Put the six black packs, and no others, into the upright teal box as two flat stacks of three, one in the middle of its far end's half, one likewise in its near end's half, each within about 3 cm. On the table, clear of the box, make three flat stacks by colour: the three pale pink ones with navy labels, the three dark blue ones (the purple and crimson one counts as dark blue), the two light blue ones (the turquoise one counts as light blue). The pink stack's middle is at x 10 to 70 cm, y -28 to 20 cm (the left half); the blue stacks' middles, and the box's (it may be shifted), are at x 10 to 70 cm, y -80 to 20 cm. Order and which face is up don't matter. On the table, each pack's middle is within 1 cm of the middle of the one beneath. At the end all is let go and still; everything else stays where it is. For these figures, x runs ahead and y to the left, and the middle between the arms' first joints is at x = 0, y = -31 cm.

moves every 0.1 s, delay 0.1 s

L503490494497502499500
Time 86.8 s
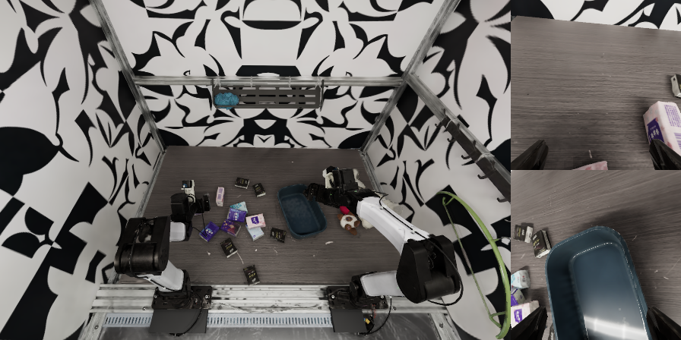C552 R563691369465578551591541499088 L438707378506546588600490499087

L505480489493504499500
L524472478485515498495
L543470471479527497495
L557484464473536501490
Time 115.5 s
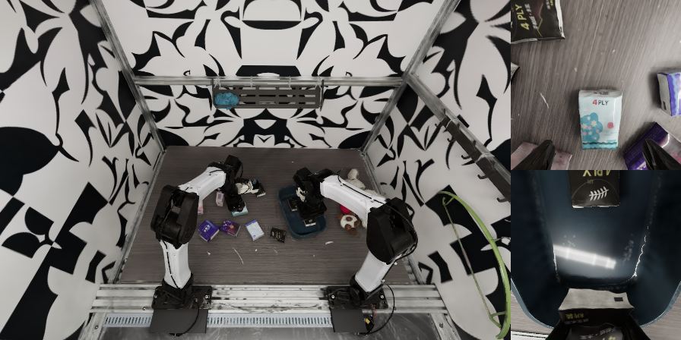C552 R555703349503600496597498526034 L484708368524597506530499405076

R497492503502500503500
R498493503502500502500
R498494502
R498496501
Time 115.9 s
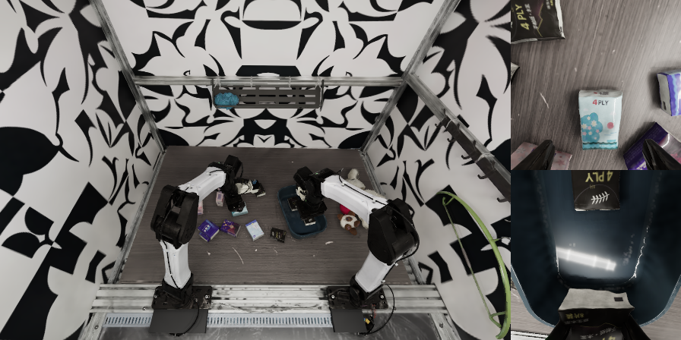C552 R555702349502600498596499526034 L484708368524597506530499405076

R499498500
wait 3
R498507506501501501500 L501505503501500500500
R496514512503501502500 L502510505502500499500
R494528514504501502500 L502520504
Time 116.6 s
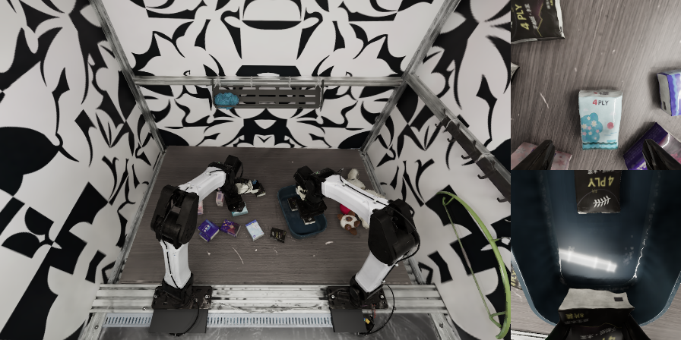C552 R554701351500600500596500526034 L484708369524597507530499405076

R495543512503501501500 L501529502502500499500
R500554504499501499500 L499536497
R502557499497501498500 L499537495499500501500
R504546497496501498500 L499530495499500501500
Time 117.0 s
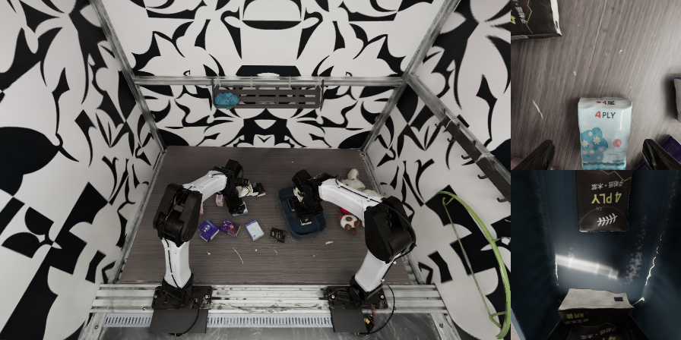C552 R553712352499600501596501526034 L484717369524597507530499404076

R505536495496501498500 L498524495498500501500
R504524497497501498500 L498515495499500501495
R504518496497500498500 L498510495499500501495
R504515495497500498500 L498507495499500501490
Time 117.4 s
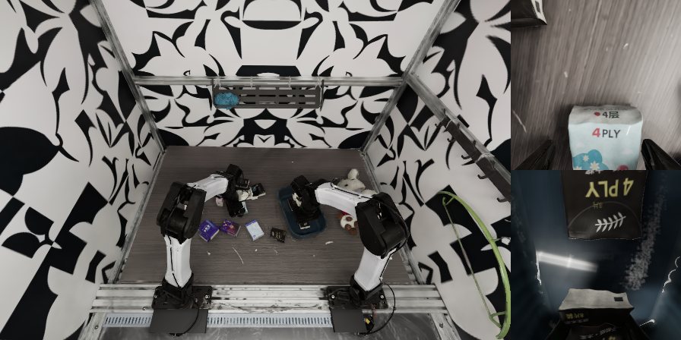C552 R553718352499600501596501526034 L484722369524597507530499404071

R504515494497500498500 L498506494499500501490
R505515494497500498500 L498506494498500501490
R505515493496500498500 L498506494498500501490
R504512494497500498500 L498505494498500501490
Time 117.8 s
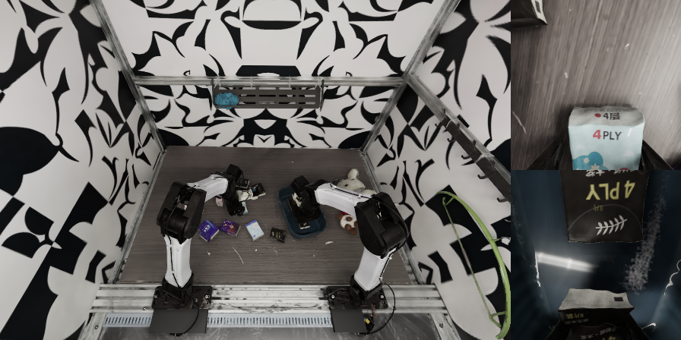C552 R553719352499600501596501526034 L484722369524597507530499404058

R503508497 L498504495499500501490
R502503499 L499503497499500500490
L500501500500500500490
L500500500500500500490
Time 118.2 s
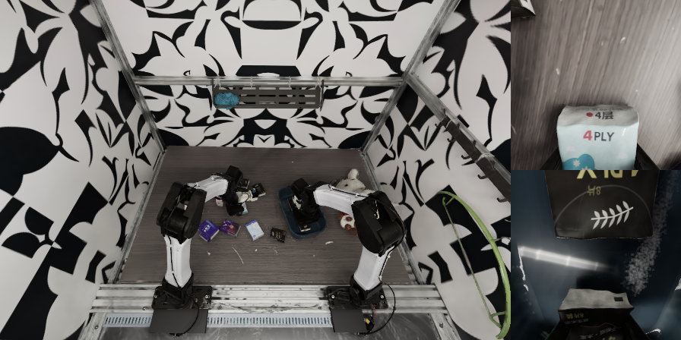C552 R554721351500600498596500526034 L484723368523597506530498404044

L500500500500500500490
L500500500500500500490
L500500500500500500495
L500500500500500500495
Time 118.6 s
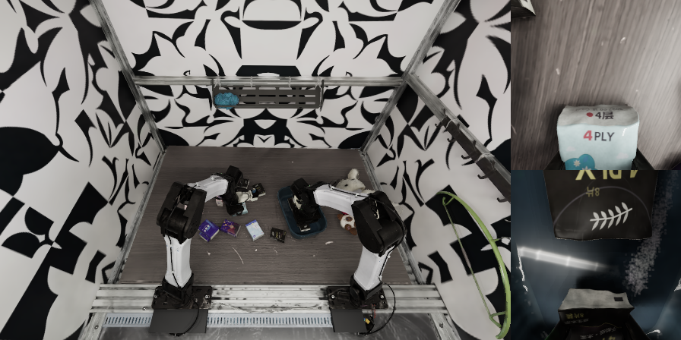C552 R554721351500600498597500526034 L484723368523597506530498404039

R500502500 L500500500500500500495
R500505500 L500500500500500500505
R500505500499500500534
R500504500499500500534
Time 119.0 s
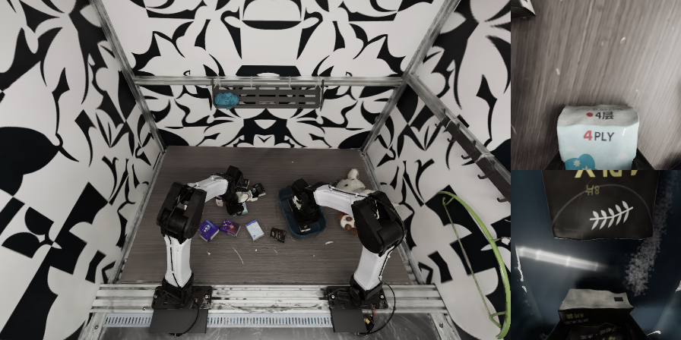C552 R554722351500600498596500526040 L484723368523597506530498404039

R499502501500500500521
hold
hold
hold
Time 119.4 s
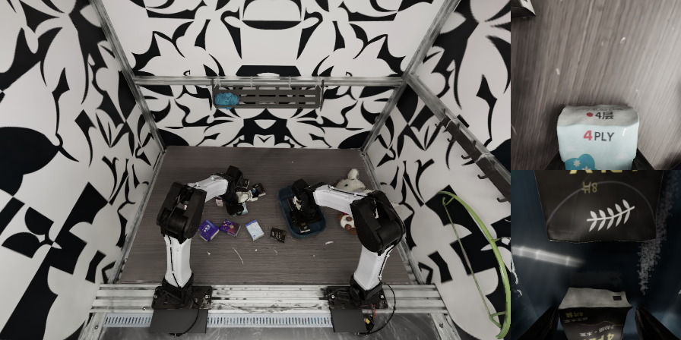C552 R554723351501600498597500526067 L484723368523597506530498404039

R499478500502500501500 L500478500502500499500
R499455501504500502500 L500456500504500498500
R509432497512501504500 L502443499506490499500
R517415495521501506500 L505434501509480499500
R531416483526500507500 L511443495509467498500
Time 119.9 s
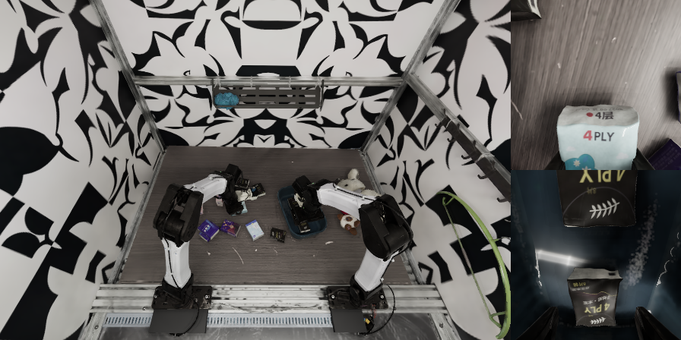C552 R555708351496600508597502526067 L484714366523597509535501406039

R542427473525500506500 L514458488507457498500
R539449475520500503500 L514474478503450497500
R531463482515500501500 L513483474502446497500
R516488493506499498500 L513485475502443496500
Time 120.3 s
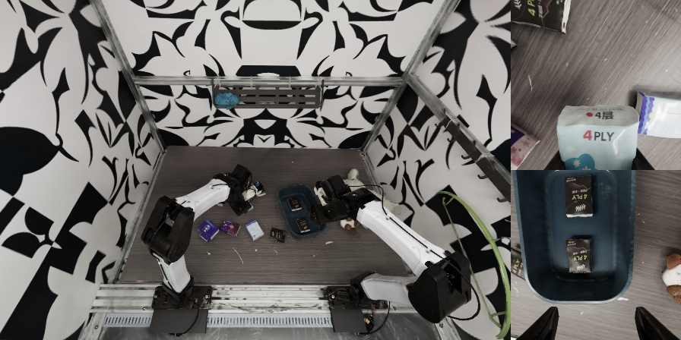C552 R566688344489595531597503525067 L490706359518597518562503422039

R508508497497499496500 L513484477503442496500
R503513499496499496500 L511494475502441499500
R502508500497499498500 L507506471499441503500
R502500500 L506504469499440504500
